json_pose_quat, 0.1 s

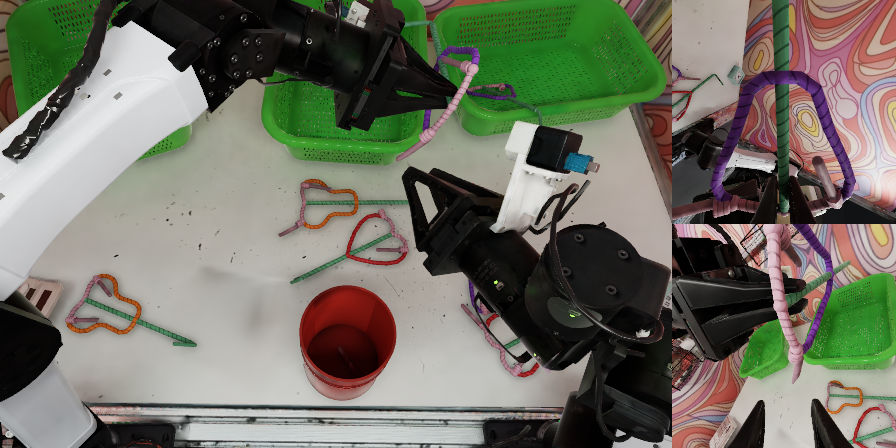R 228 -88 300, 87 48 -15, 31 -75 -59, 33. L 295 -98 351, -8 -94 -34, 27 -35 90, 7. Camera -16 15 690, 45 -3 -89, -1 -100 3
{"right": {"position": [0.228, -0.088, 0.300], "rotation": [0.351, -0.756, 0.049, -0.550], "gripper": 0.033}, "left": {"position": [0.295, -0.098, 0.351], "rotation": [0.564, 0.814, 0.090, -0.110], "gripper": 0.007}}

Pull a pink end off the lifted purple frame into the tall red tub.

{"right": {"position": [0.245, -0.087, 0.297], "rotation": [0.358, -0.757, 0.066, -0.543], "gripper": 0.034}, "left": {"gripper": 0.004}}
